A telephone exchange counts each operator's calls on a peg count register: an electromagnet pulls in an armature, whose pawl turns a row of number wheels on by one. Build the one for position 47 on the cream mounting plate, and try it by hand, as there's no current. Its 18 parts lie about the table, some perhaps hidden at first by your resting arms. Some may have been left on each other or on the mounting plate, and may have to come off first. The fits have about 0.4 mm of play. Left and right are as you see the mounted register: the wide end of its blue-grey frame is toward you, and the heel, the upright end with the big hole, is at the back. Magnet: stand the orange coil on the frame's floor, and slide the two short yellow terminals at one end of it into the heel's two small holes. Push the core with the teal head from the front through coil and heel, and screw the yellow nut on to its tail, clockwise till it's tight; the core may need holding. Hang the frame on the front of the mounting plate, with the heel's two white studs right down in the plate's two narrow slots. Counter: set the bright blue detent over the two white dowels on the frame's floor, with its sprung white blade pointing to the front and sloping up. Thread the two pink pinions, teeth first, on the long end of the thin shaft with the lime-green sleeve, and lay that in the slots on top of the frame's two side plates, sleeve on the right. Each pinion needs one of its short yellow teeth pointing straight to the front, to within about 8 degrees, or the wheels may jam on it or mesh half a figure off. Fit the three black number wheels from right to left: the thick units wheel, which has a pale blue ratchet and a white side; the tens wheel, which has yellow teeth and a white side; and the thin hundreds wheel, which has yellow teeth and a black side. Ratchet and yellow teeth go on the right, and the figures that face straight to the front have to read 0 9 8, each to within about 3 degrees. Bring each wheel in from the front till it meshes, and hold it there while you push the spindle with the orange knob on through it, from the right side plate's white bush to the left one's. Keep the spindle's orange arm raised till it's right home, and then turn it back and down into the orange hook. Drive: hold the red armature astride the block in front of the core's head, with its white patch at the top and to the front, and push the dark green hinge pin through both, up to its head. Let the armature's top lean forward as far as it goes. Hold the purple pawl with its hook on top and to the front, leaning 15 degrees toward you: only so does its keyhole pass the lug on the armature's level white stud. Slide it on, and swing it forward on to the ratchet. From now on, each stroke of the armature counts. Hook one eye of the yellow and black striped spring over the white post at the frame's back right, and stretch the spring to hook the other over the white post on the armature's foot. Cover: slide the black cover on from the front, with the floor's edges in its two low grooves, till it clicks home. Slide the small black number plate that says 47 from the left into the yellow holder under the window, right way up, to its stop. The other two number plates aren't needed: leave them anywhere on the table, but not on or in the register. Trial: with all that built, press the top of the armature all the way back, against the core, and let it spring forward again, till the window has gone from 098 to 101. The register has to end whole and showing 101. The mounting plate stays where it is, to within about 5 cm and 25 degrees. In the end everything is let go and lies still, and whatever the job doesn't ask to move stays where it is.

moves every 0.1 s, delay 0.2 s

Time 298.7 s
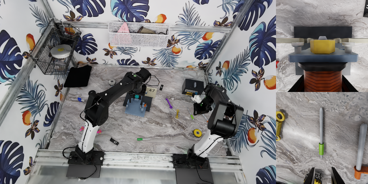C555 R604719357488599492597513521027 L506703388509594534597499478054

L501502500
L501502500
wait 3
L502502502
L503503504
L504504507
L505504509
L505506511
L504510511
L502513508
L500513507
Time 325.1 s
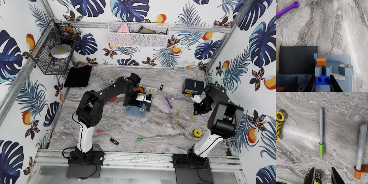C555 R604719357488599492597513521027 L511710368548587487476499403022

L501503500
L501505501
L501507501
L501508501
L501508501
L500507500
L500505500
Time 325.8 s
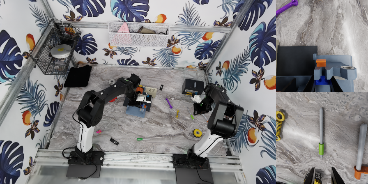C555 R604719357488599492597513521027 L511713368548587487476499403022

L500504500
L500504500
L500504500
L500504500
L500504500
L500504500
L500504500
L500504500
L500504500
L500504500
L500504500
L500504500
R498511507502500499500 L500502500
R495522513504499499500 L499501499
R494529511504499499500 L499501498499500500514
R492531508502499500500 L498501498499501500505
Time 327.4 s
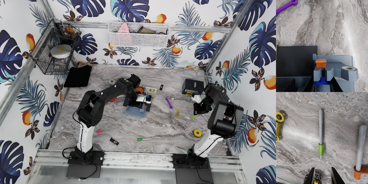C555 R605721358489599493597512520027 L511713368548587487476499403022

R494524506 L493495497498501501500
R496519506 L488488497498501501495
R496516505 L483476500498499501500
R495516503501500500500 L478465502499497500500
R495513502 L467463495497491500500
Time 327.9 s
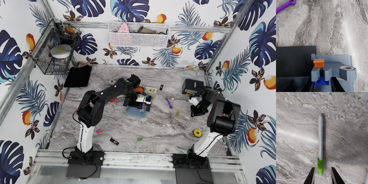C555 R603730358489599494597512521027 L510713367548587486474499403026

R496509502500499501500 L460464487497487499500
R497505501 L465469484498487499500
R497504501 L466476480497486499500
R497503501 L466483479495485500500
R497503501 L465486479495485500500
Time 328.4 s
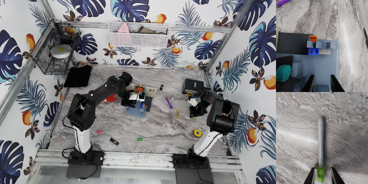C555 R603732358489599494597512521027 L498704364549587489485495401026

R497503501 L463484481496484500500
R497503500 L463484479496484500500
R497502500 L464485478495485500500
R497502500 L463488477495485500500
R497502500 L462492476495485500500
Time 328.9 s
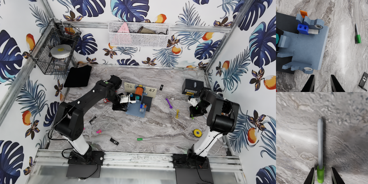C555 R603732359489599494597512521027 L484702355549587492503489401026

R497502500 L465494476495486500500
R497502500 L465497476495486500500
R497502500 L465501476496486500500
R498502500 L467503477496487500500
R498502500 L467506477496487500500
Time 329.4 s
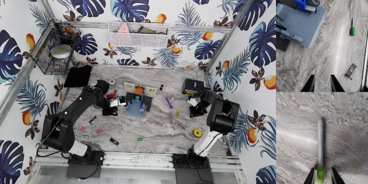C555 R603732359489599494597512521027 L470702347550587496520483404026

R497502500 L467508478497488500500
R498502500 L469510479497489500500
R498502500 L470512478497490500500
R498502500 L470514478498491501500
R498502500 L471514478498492501500
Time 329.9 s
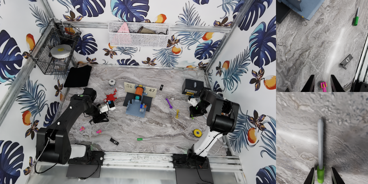C555 R603732359489599494597512521027 L456708340550587500537478410026

R498502500 L470515477498492501500
R498502500 L471515478497492501500
R498502500 L472514478497493502500
R498502500 L481509483498496502500
R498502500 L483507484498496502500
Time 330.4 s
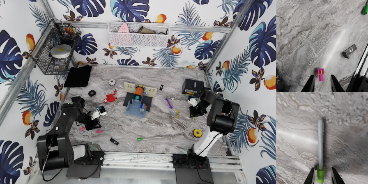C555 R603732359489599494597512521027 L444715333550587503550474418026

R498502500 L484507485498496502500
R498502500 L484507485497494502500
R498502500 L487506485496496502500
R498502500 L489504487496497502500
R498502500 L490504488496497502500
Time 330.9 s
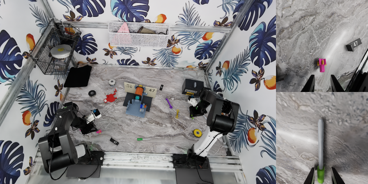C555 R603732359489599494597512521027 L439719329550586506557473422026

R498502500 L491504487496497502500
R498502500 L491505486495497502500
R498502500 L491505487496497501500
R498502500 L493504488496498501500
R498502500 L496502490496499501500
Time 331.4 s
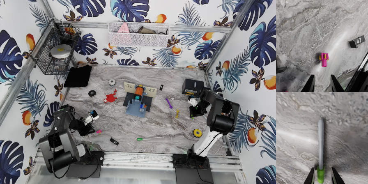C555 R603732359489599494597512521027 L435720328549587507560472425026

R498502500 L498500491497500502500
R498502500 L498500492497500502500
R498502500 L498500492497500502500
R498502500 L498500492497500502500
R498502500 L499499493
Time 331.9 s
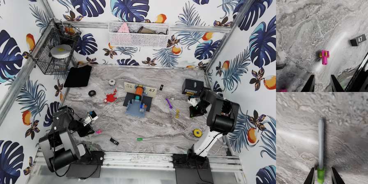C555 R603732359489599494597512521027 L435721327549587507561471426026

R498502500 L499499494
R498502500 L500499496
R498502500 L500499498
R498502500
R498502500
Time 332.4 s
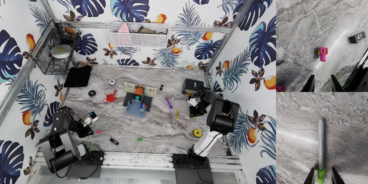C555 R603732359489599494597512521027 L434721325548588505561470427026

R498502500
R498502500
R498502500499500501473
R498502500499500501473
R499501498499500501490
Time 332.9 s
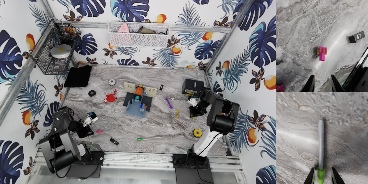C555 R602732359489599495597512522011 L434721325548588504561470427026

R500501498499501500490
R500501498499500500490
R500501498
R500501498
R500501498
R500501498
R500501498
R500501498
R500501498
R500501498
R500501498
R500501498
R500501498
R500501498
R500501498
R498486496499500499490 L500500501502502507500
R496472494499500497490 L500501500504504514500
R486464498505498492490 L501501499505505519500
R478457504513495487490 L501503496504505520500
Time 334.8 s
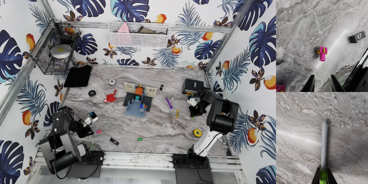C555 R601732359489599493597513522011 L435720326544590507561476424026

R475454509519493483490 L499504496503504520500
R476457510521494481490 L498505497504503521500
R478462511522495481490 L497505498505503521500
R479464510522496481490 L496504498506502522500
R479462511523496482490 L495503500506501522500
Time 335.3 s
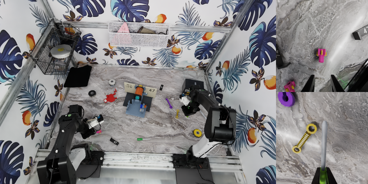C555 R585722357502600504593497537011 L438719325523596513552499414026

R480460514524496482490 L494502501507501523500
R479459515525497482490 L493502502508500523500
R479459514526497483490 L493502503509500523500
R478459514526497484490 L494501504510500522500
R478458515527497485490 L495500504510501521500
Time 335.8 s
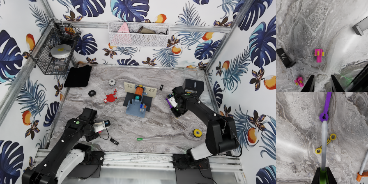C555 R570714357518596523582473550011 L440718324502598522536519409026

R477458516528497485490 L494501503507499515500
R475457518529496487490 L492502503505496510500
R473457520530496488490 L491502504504494506500
R471458521530496489490 L492502504503495504500
R468460521530496489490 L494503503502497504500
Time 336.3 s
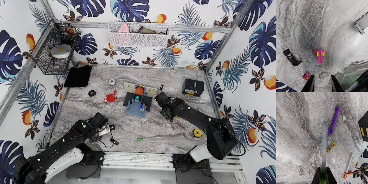C555 R556708357529585544566449555011 L441717323491595528528530409026

R466461521530495490490 L495503502502497503500
R465462521530495491490 L495503502502498503500
R464462520530495491490 L496502503502498503500
R463463520530494492490 L499500503
R461463518530494492490 L500500503
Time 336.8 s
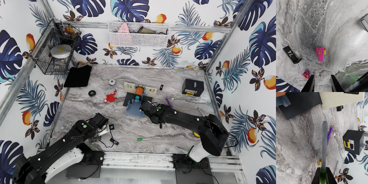C555 R541706358534569564545428553011 L440718323487595529530531410026

R461462517529493492490 L501500502
R458461517529493492490
R457460516529493493490
R458460516529493494490
R470461514524496497490
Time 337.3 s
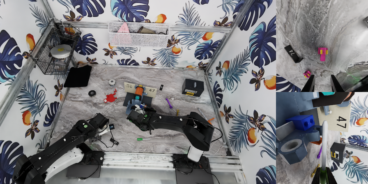C555 R525706360531549582523413543011 L440718324486594530530533410026

R473461513523497499490
R475463511521498499490
R473466509520498501490
R481469507517500501490
R486470506516501501490
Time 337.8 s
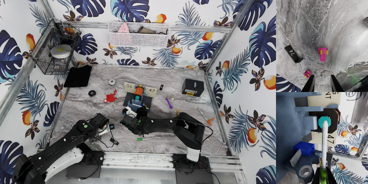C555 R513704361524533591510406531011 L440718324486594530530533410026

R490471506515502500490
R492473504514502500490
R493475504513502500490
R494474503513502501490
R495474503512503502490
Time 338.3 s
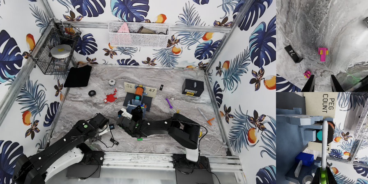C555 R507703362520525595502403525011 L440718324486594530530533410026

R498475503510504504490
R502476503509506505490
R505476503508506506490
R505477503508506506490
R505476503508506506490
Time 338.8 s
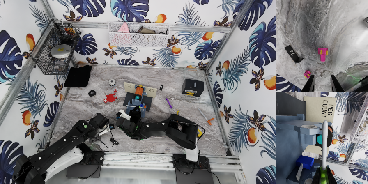C555 R505704362518522596498403523011 L440718324486594530530533410026

R505476503508506506490
R505476503508506506490
R505476503508506506490
R504478503507505506490
R503481503506504505490
R502484502504503504490
R501487502503502503490
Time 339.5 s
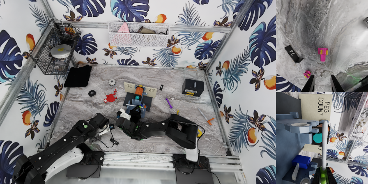C555 R506701362521518596501402518011 L440718324486594530530533410026

R501490501
R499494501
R499497501
R498499501
hold
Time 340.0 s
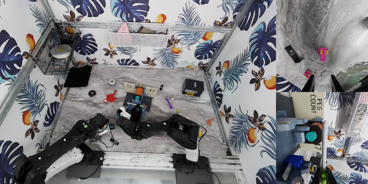C555 R507698362523515596503401515011 L440718324486594530530533410026

hold
hold
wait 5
L502507506500502499500
L504513511501503499500
L505512511501503499500
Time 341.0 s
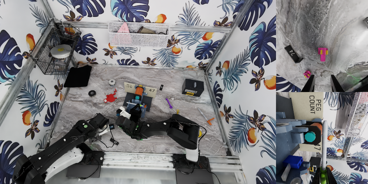C555 R506697362523515596504401515011 L440718324486594530529533410026

L505512512
L504511512
L502509510502500499500
L501508508
L501507508
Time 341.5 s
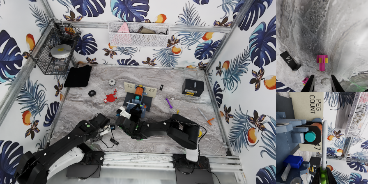C555 R506697362523515596503401515011 L440724326486595530527532409026

L500506506
L500506506501500500500
L500506507
L498507506
L497508505500499500500
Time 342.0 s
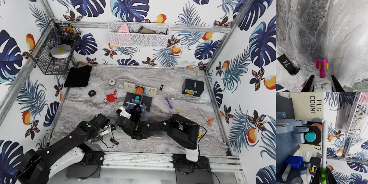C555 R506698362523515596504401515011 L440727327486594530526533409026

L499505505
L500503505
L501501504
L501500504
L500500503
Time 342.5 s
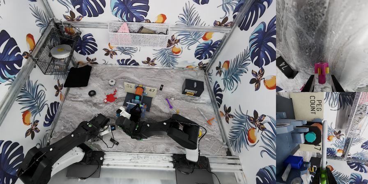C555 R506698362522515596504401515011 L440729328486594530525533409026

L500500502
L500500502
L500500501500499499475
L500500501500499500475
L500500501500500500491
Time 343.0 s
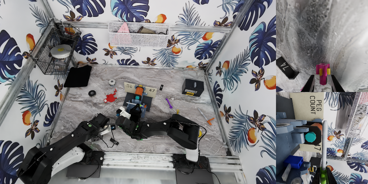C555 R506698362522515596504401515011 L440729328486594530526533409011

L500500500500500500491
L500500500500500500491
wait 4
L500490497497505500490
L501480493494510501490
L500474499494513498490
L499472506495515495490
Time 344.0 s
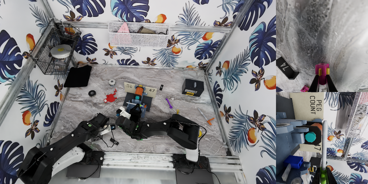C555 R506698362522515596504401515011 L439728328486595528524530408011

L496475510496516492490
L499476512496519491490
L496470519497521489490
L492464526497522486490
L489462530497521485490
